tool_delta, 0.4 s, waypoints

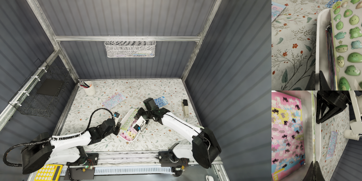R -3 739 358, -69 70 19, -60 -70 39, 3. L -123 811 339, 45 65 61, 85 -10 -51, 6. Camera 876, 0 77 64, 100 0 0

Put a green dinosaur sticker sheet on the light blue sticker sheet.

R507503484501503500497 L500500500500500500494
